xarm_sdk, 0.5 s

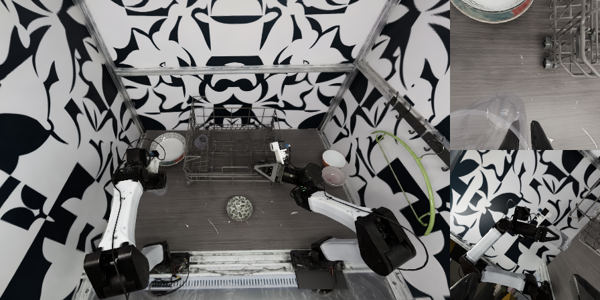R 251 -48 319, 17 96 20, 62 6 -79, 86. L 273 323 185, 44 -11 -89, -2 -99 12, 10. Camera -129 63 888, 63 -1 -78, -2 -100 0
right.set_servo_cartesian([250.6, -47.9, 318.8, -75.6, -35.7, -18.4])
right.set_gripper_position(840)
left.set_servo_cartesian([273.0, 323.4, 185.2, 172.4, -26.0, 2.3])
left.set_gripper_position(94)

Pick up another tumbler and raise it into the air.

right.set_servo_cartesian([257.6, -53.9, 298.9, -79.3, -19.1, -18.0])
right.set_gripper_position(850)
left.set_servo_cartesian([263.5, 250.4, 231.3, 150.5, -29.1, 12.2])
left.set_gripper_position(0)
